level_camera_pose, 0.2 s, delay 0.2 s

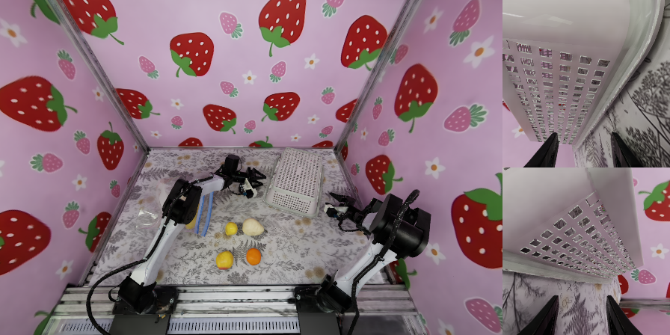R 363 751 427, -52 32 79, 20 -85 48, 50. L 53 764 544, 95 30 3, -30 95 -13, 49. Camera 796, 0 77 64, 100 0 0
R591688357448532579520415548050 L513691386595530503470595487049

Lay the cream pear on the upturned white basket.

R592678355445530578536425555050 L510680385595530501472590466050
